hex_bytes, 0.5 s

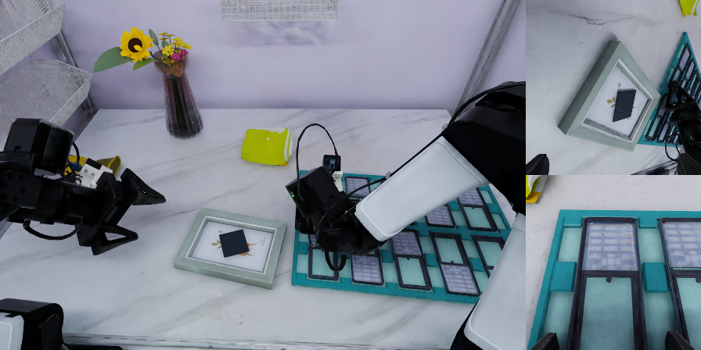R 118 529 460, 10 61 79, 99 -1 -12, 69. L -215 435 366, 58 72 39, 64 -69 34, 85. Camera 558, -2 68 73, 100 2 0

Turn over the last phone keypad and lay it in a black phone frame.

84A64C69388453C6E65838048027FD80080080019E
